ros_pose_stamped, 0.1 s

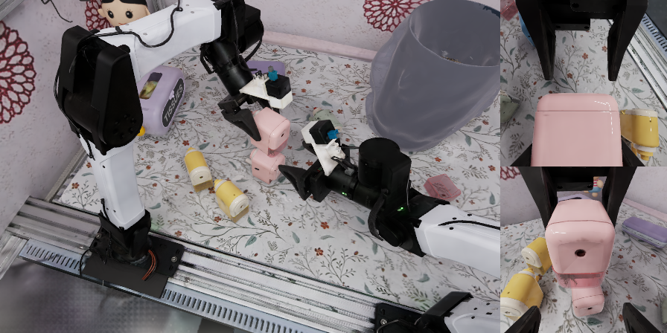R 228 14 159, 42 85 -32, 89 -45 0, 74. L 266 90 190, -30 -60 -75, -90 44 1, 55. Camera -134 -5 695, 50 16 -85, 28 -96 -2
right_pose: {position: {x: 0.2278, y: 0.0137, z: 0.1594}, orientation: {x: -0.691, y: -0.427, z: -0.496, w: 0.307}}
right_gripper: {position: 0.0735}
left_pose: {position: {x: 0.2659, y: 0.0903, z: 0.1897}, orientation: {x: 0.497, y: -0.791, z: 0.185, w: 0.304}}
left_gripper: {position: 0.0550}

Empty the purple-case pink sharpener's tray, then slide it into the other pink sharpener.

right_pose: {position: {x: 0.2316, y: 0.0218, z: 0.1589}, orientation: {x: -0.688, y: -0.432, z: -0.494, w: 0.310}}
right_gripper: {position: 0.0741}
left_pose: {position: {x: 0.2659, y: 0.0903, z: 0.1898}, orientation: {x: 0.499, y: -0.790, z: 0.184, w: 0.305}}
left_gripper: {position: 0.0297}
